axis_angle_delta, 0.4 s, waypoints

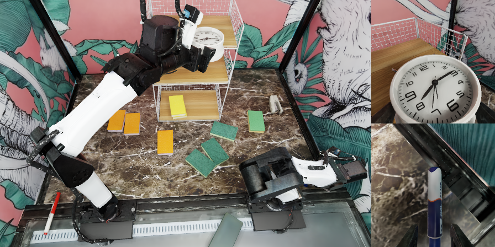R 90 -480 49, 42 -35 -83, -65 -76 -1, 39. L 344 -35 456, 72 -64 -27, -66 -75 1, 89. Camera -190 38 838, 57 -4 -82, -6 -100 0

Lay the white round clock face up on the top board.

right position: 0.6 -0.9 -1.5; rotation: -0.99 -0.04 -0.14 1.4; gripper: 3.8
left position: 5.2 -1.7 0.9; rotation: -0.32 -0.73 -0.60 2.7; gripper: 7.5
